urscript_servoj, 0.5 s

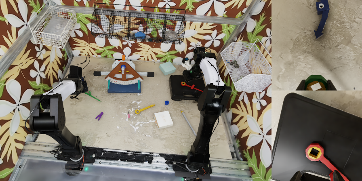R joints -2 128 124 -74 -5 -25, 483 -303 122, 19 8 -98, 39 -92 0, 45. L joints 7 91 57 -26 -10 -15, 372 377 77, 45 22 -86, 40 -92 -3, 31. Camera -158 2 876, 57 2 -82, 8 -100 3
servoj([-0.0388, 2.2404, 2.1609, -1.2830, -0.0857, -0.4324]) # right
rq_move(134) # right
servoj([0.1144, 1.5969, 0.9891, -0.4518, -0.1711, -0.2616]) # left
rq_move(171) # left

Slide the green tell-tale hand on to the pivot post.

rq_move(131) # right
servoj([-0.1257, 1.3548, 0.7643, -0.1819, -0.4013, -0.2585]) # left
rq_move(255) # left
